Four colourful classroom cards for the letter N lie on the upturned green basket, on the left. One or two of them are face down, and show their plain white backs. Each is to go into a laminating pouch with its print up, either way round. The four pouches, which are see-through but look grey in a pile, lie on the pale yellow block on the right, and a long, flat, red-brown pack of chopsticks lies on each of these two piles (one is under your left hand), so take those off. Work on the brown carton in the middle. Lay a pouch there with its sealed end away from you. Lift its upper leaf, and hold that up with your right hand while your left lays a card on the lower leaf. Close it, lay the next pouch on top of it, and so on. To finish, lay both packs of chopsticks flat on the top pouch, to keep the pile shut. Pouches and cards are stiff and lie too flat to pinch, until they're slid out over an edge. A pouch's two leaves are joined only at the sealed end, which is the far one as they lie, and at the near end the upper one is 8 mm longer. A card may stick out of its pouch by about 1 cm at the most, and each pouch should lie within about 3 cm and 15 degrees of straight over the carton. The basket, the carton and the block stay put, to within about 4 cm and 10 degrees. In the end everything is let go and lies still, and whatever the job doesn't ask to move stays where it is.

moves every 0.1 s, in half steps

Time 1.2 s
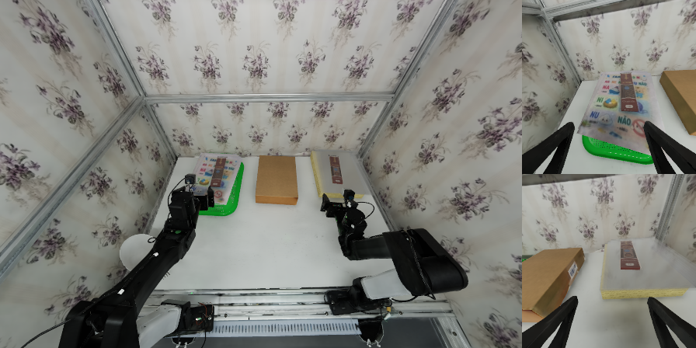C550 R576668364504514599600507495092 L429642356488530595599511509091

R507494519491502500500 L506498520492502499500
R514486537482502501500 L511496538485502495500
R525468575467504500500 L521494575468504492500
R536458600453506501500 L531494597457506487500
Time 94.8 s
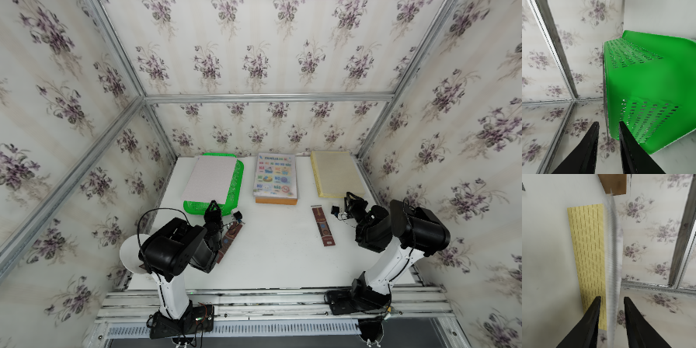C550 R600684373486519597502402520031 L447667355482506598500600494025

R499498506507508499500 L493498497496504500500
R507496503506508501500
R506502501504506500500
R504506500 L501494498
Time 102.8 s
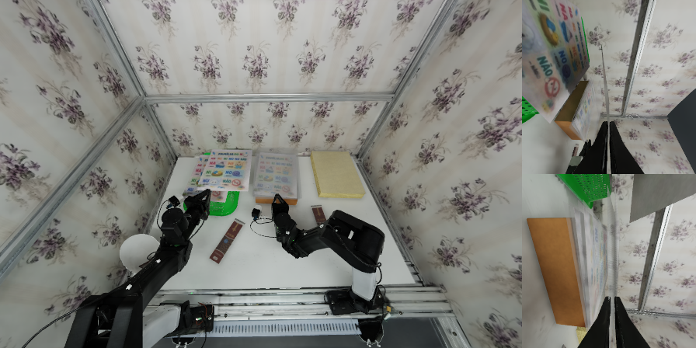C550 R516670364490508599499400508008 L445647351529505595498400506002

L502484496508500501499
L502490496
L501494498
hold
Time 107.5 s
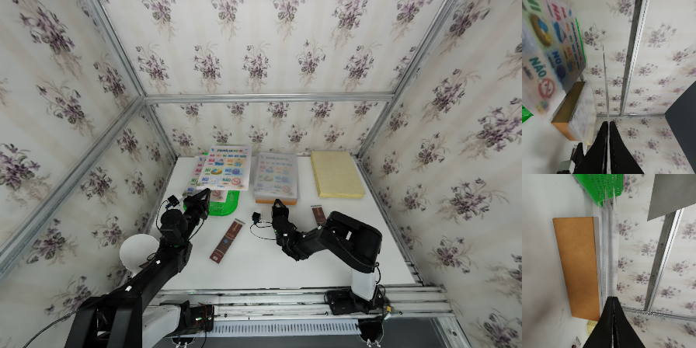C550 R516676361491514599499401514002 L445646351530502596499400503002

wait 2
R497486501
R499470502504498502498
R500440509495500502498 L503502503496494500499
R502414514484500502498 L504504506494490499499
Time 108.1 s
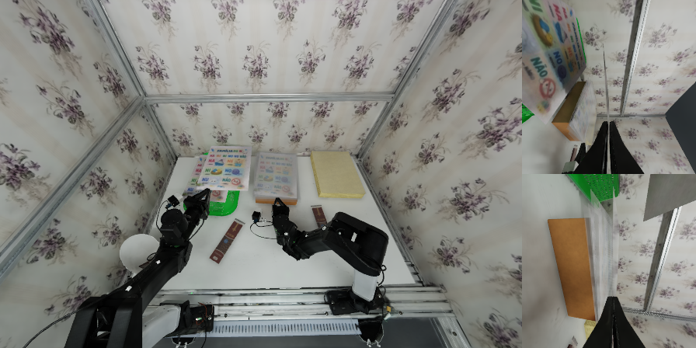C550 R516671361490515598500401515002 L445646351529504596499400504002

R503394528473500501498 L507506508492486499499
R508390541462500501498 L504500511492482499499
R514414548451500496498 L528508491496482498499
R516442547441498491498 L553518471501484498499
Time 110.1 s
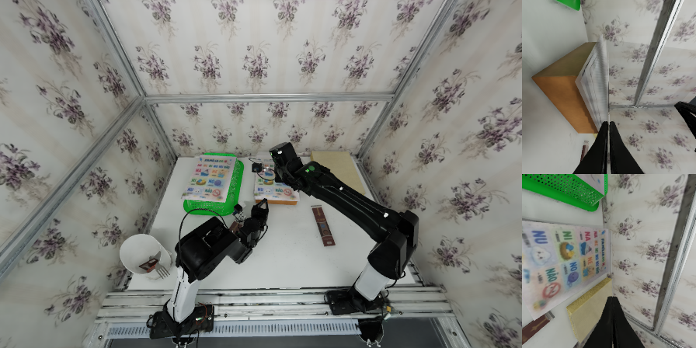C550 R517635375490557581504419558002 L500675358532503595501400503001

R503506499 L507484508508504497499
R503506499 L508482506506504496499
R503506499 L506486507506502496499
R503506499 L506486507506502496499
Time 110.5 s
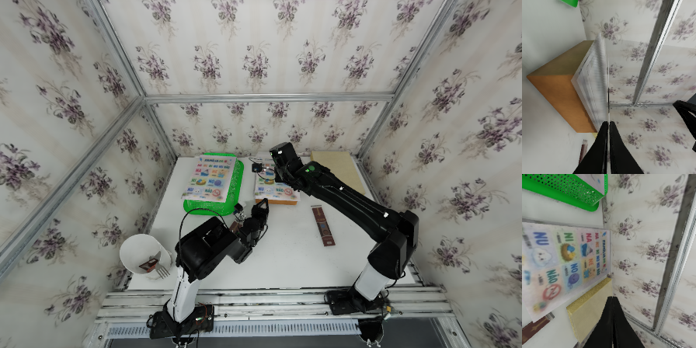C550 R517635375490557581504419558002 L501674358533502594501400502002

R503506499 L503488508
R503506499 L502494505
R501506498 L500498504
R501506498 L499496502
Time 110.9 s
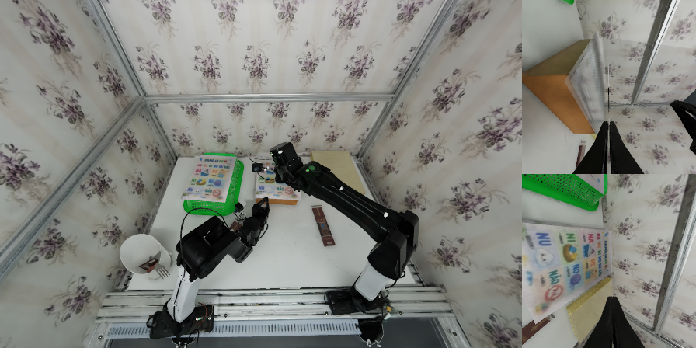C550 R517635376490557581504419558002 L502673359534500594499400500002

R501506498 L499496502
R501506498 L499496502
R501506498 L500496500
R501506498 L500496500
R501506498 L500496500
R501506498 L500496500
R501506498 L500496500
R501504498 L500496500
R501506498 L500496500
R501504498 L500496500
R501504498 L500496500
R501504498 L500496500
R501504498 L500496500
R501504498 L500496500
R501504498
R501504498 L498498504496500500499
R501504498 L495498506491502500499
R501504498 L493500510488504501499
R501504498 L491502511484506502499
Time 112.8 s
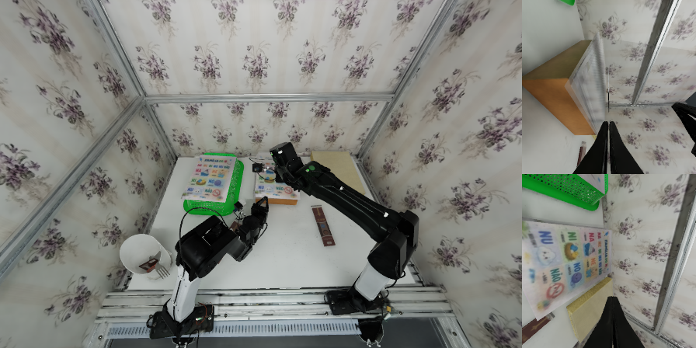C550 R518635375490558581504419558002 L501673360534501594500400501001

L496500514485506500499
L502502516486506498499
L506504520487504499499
L507506523490504498499
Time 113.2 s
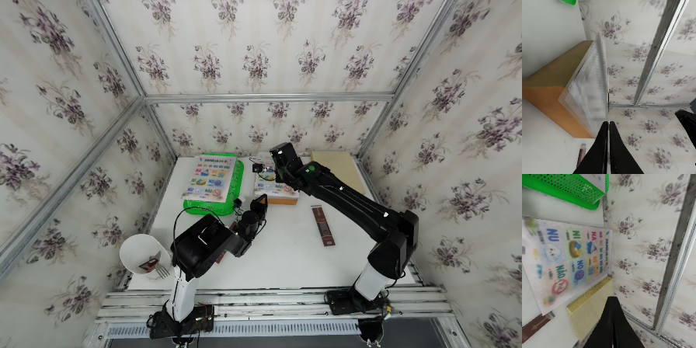C550 R518635375491558581504419558002 L500673363536504593501400504001

L506506516492502499499
L503506508492502499499
R496500498 L501508503494502499499
R496500498 L499508502494502499499
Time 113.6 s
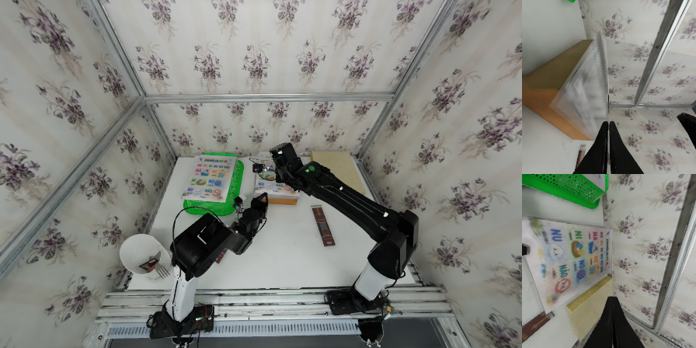C550 R518635376491558581504419558002 L501673365536505593501400506001

R496500498 L499508502
R496500498 L502506501
R496500498 L502506501
L501506498
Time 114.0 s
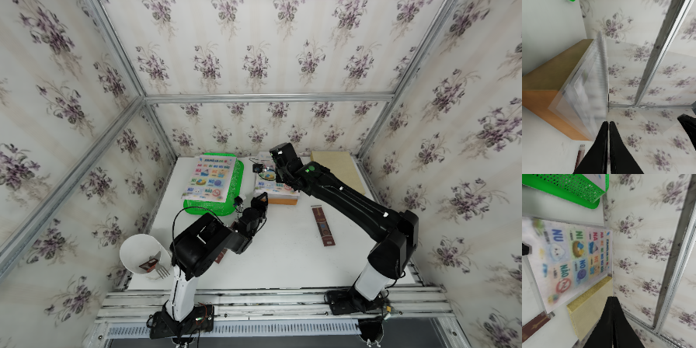C550 R518636375491558581504419558002 L501673365537506593500400506001

L499506497
L499506497
L499506497
L499506497
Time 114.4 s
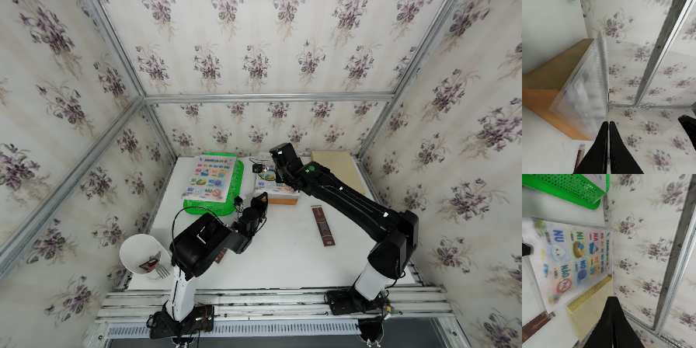C550 R518636375491558581504419559002 L501673365537506593500400507001

L499506497
L499506497
L499506497
L499506497
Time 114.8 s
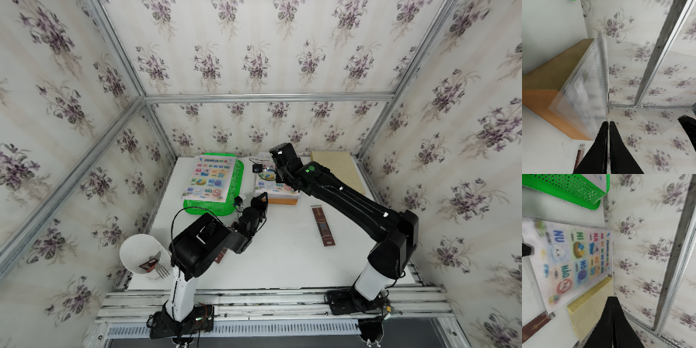C550 R518636375491558581504419559002 L501673365537507593500400507001

L499506497
L499506497
L499506497
L499506497
L499506497
L499506497
L499506497
L501506498
L501506498
L500506500
L500506500500500500514
L501504498500500500510
L500502500500500500507
L501496503
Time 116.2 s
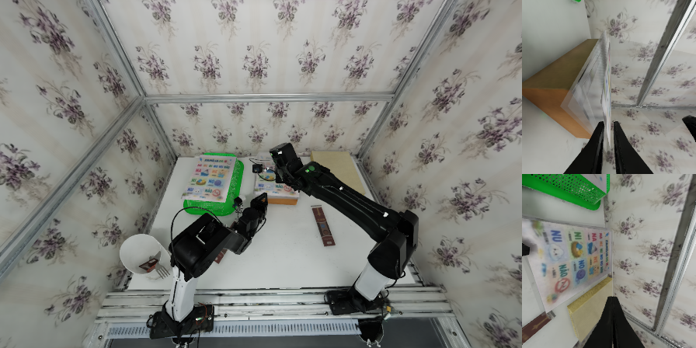C550 R518636375490558581504419559002 L500675365537509592501400509012

L503492503
L501492503
L503492503486498498500
L503492503469498501500
L503488503453498503500
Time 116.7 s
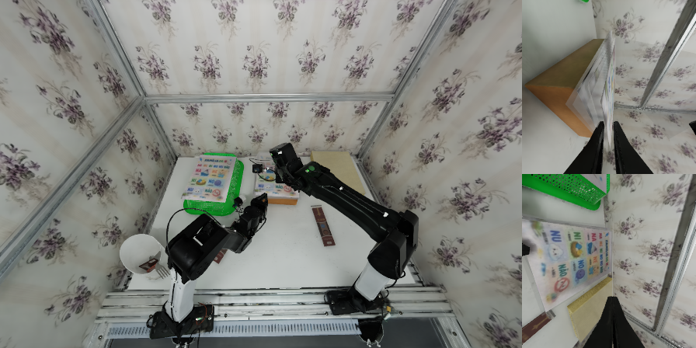C550 R518636375490558581504419559002 L500676364537515592502401515012

L501484503446500502500
L497498501439500503500
L490520498432498509500
L487530481448498509506
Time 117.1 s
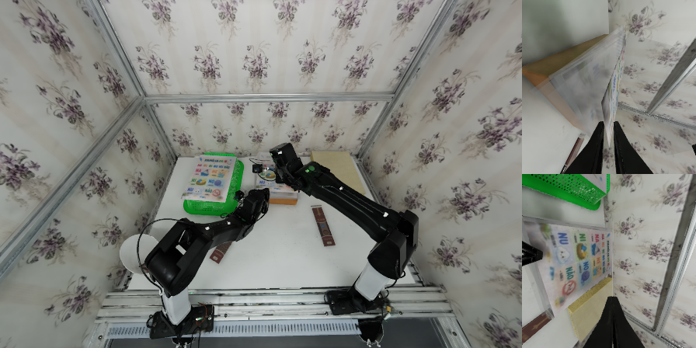C550 R518636375490558581504419559002 L502669365538534586501407537012

L486526463466498507506
L485518451482498505510
L488504453493498501507
L492496468
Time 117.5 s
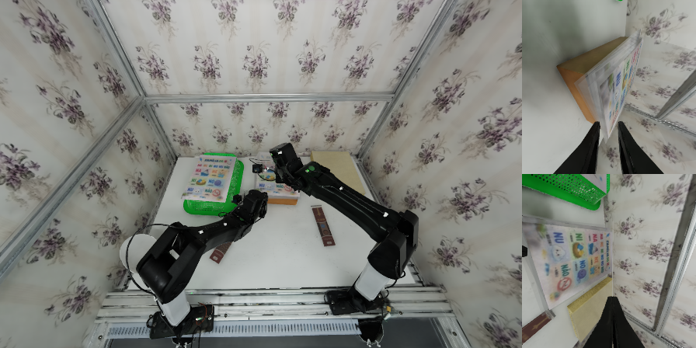C550 R518636375490558581504419559002 L500673359536547580504413549023

L497488481
L496486494
L495486496
L497486497
L497486497
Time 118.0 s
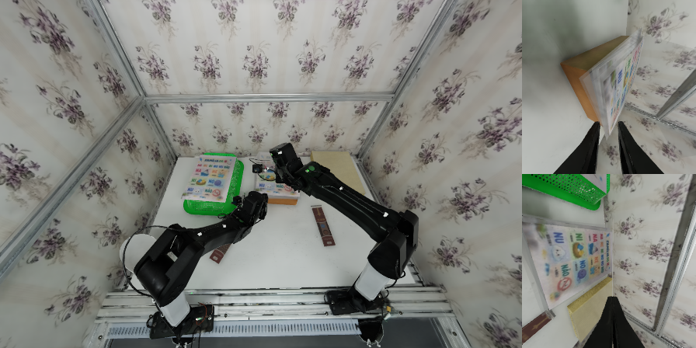C550 R518636375490558581504419559002 L500672358537547580503413549023

L497490497
L497496497
L496502498
L496504498
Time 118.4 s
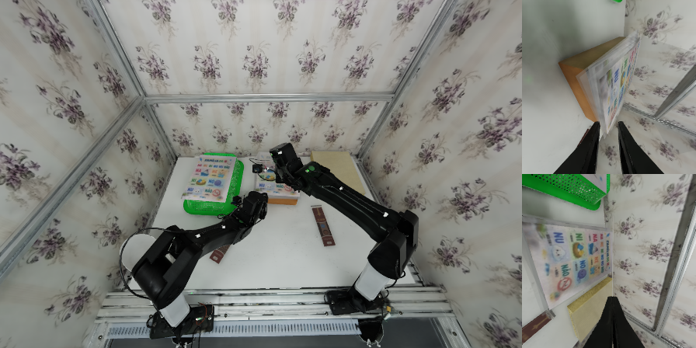C550 R518636375490558581504419559002 L500671358536546581503413549023

hold
hold
hold
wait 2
L478494495507502510500
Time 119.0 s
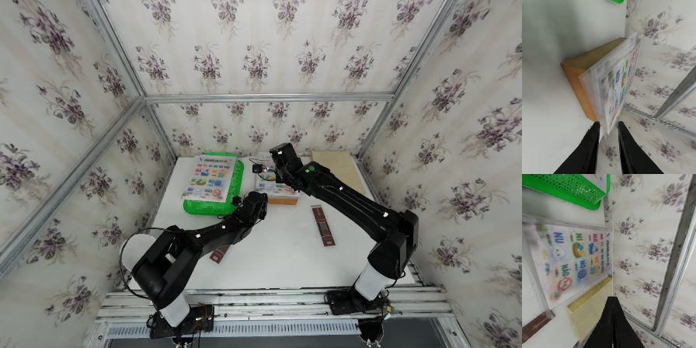C550 R518636375490558581504419559002 L500672357535547581503413549023

L456488487513504519500
L414476477527506536500
L384460476539508550500
R499520488513500499499 L374456487546512573500
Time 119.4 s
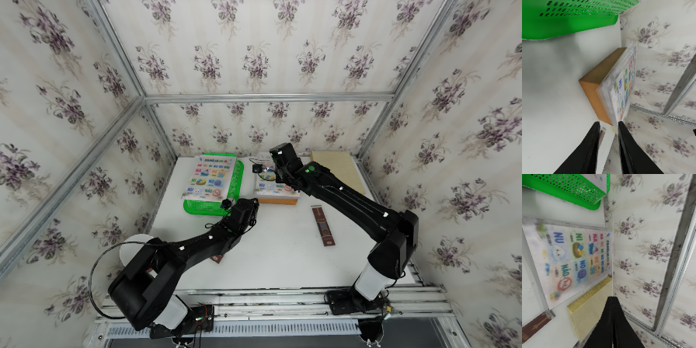C550 R518636375490558581504419558002 L486671351530546584520411542023

R498544475525500498499 L388456496549518595500
R499556469532500497499 L407464502549524614500
R492548474534500498499 L412478500547524629500
R490542482533502500499 L410482501546524637500
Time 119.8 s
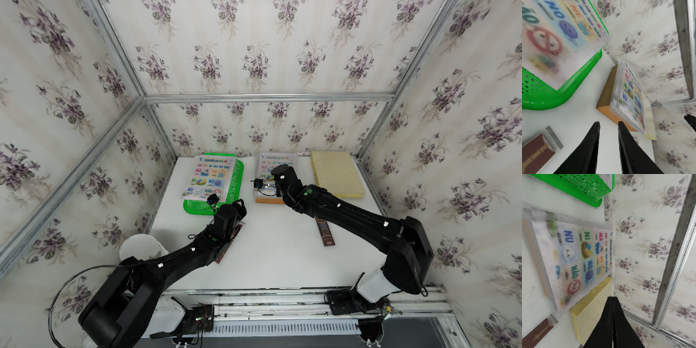C550 R519646370491549587502413549002 L471665350519540590559422522023

R491540485533502500499 L410478501547524640500
R493556481539502500499 L417474504541524642500
R494570480546500501499 L424472508536524644500
R495574482548500500499 L437476509526522646500
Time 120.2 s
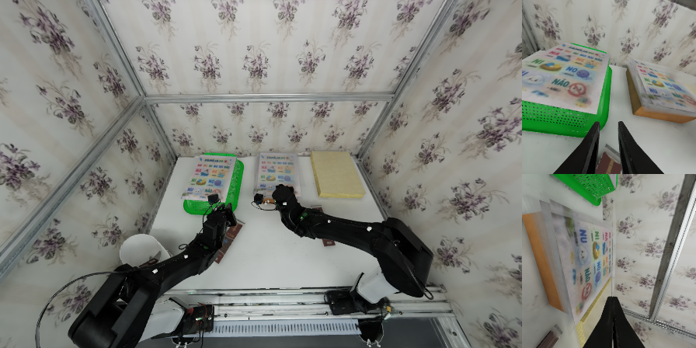C550 R519660366491532594500405532002 L456663349505533594599483501023

R491570491547502499499 L439482508521520648500
R490552498541502501499 L443488505514518649500
R492536499536502503499 L441494504512516648500
R496516500526500505498 L445498506510514647500
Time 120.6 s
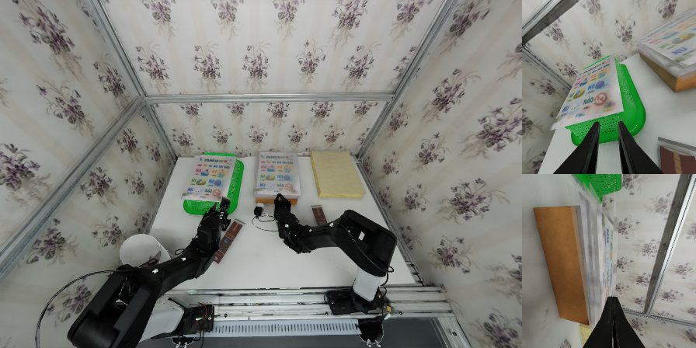C550 R519673365491517598497402517002 L449660348494527596586551491023

R496504500519500506499 L447504507509514646500
R494492499513500506498 L451506506505514640500
R493486501510500507498 L455500508503514635500
R493484501509502509498 L467494516504512614500
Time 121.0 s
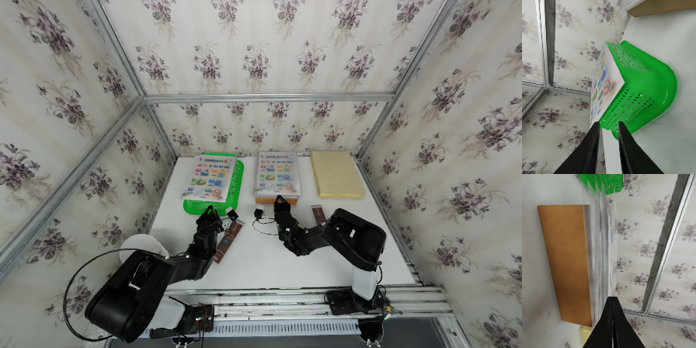C550 R519674365491514599496401514002 L446664348486523596541590484023

R495486502507502508499 L474496523505512596500
R495486502507502510498 L484498535506508564500
R495486502507502510498 L493500541507506538500
R495484502507502508499 L503490537510504518500
